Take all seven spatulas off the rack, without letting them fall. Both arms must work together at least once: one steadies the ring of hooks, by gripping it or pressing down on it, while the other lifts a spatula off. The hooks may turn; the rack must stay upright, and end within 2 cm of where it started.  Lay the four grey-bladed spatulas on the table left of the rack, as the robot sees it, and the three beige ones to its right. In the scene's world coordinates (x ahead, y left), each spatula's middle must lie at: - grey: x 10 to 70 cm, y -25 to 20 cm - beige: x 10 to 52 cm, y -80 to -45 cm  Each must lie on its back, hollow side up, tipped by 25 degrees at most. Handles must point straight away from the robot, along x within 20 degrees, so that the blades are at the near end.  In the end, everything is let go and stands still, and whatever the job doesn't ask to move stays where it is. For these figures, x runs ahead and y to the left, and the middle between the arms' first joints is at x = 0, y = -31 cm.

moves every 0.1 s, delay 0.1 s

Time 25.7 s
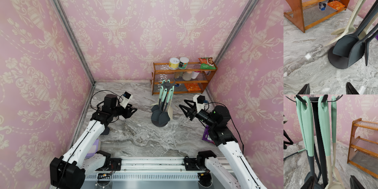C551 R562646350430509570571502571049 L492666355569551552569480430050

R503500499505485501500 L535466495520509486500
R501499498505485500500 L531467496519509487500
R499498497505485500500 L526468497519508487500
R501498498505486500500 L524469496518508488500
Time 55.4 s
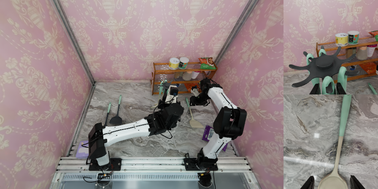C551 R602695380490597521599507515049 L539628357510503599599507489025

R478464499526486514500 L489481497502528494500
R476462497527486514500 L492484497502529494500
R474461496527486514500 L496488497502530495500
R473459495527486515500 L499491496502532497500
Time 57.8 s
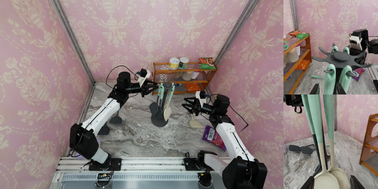C551 R567652357412510546547505588049 L525626367598504521521493402025

R498491498505496501500 L488486487505502498500
R498492497505496501500 L489488487504502499500
R498493497504497501500 L491490488504501499500
R499493498504498501500 L493492489503501499500
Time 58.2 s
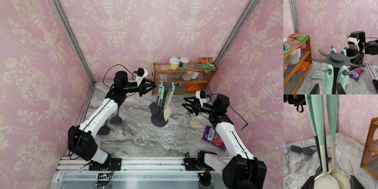C551 R566651357410508544544503590049 L522624366598503520520495402025

R499494498503498501500 L496493489503501499500
R499494498 L496494490503501499500
R499495499 L497494490503501499500
R500497499 L497495490503501499500
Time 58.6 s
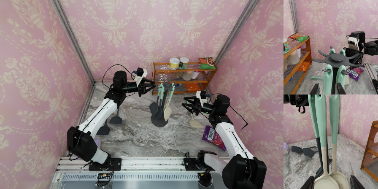C551 R566650357410506543543501590049 L522623366598503520520495402025

L497494492503501499500
L498495495503501499500
L499497498
hold
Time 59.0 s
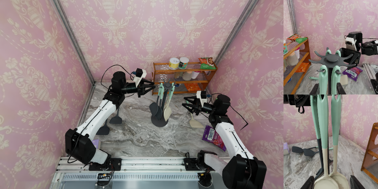C551 R566649356409505542542501591049 L521622363598502519519496402025

hold
hold
hold
hold
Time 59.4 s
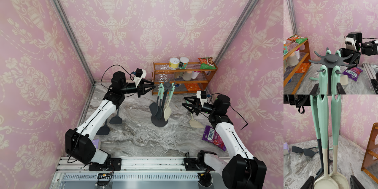C551 R566649356409505542542501591049 L521622363598501519519497402025

hold
hold
L491504500500501501526
L482508499500502502526
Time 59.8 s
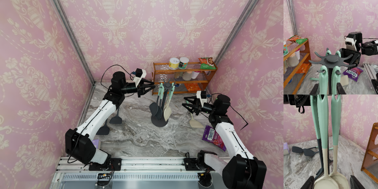C551 R566649356409505542542501591049 L521622363598501519519498402030

L479521501500504502514
L483531501499507503500
L490531500499508502500
L494534503500509502500
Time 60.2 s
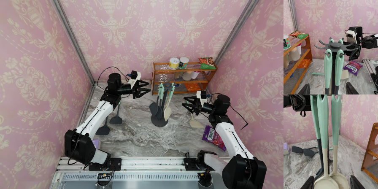C551 R566649356409505542542501591049 L514628364598503517517497402050

L496537507500509502500
L497540509499508502500
L497537509499508502500
L497530506500507501500
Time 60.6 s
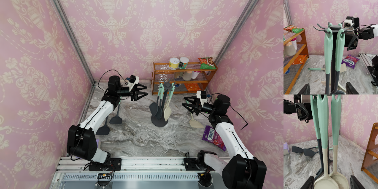C551 R566649356409505542542501591049 L511638366599505510510497401050

L497524505500506500500
L498522503500505500500
L498519504499505501500
L500515503499504501500
